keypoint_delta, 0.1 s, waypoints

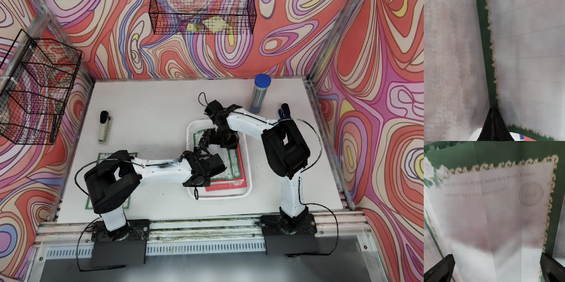R 32 860 448, -17 99 1, 99 17 1, 90. L -49 878 313, -2 96 28, 100 3 -1, 0. Camera 900, 1 87 49, 100 -1 0

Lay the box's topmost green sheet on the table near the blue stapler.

R477508496493498493502502495 L501508501502498504502498503
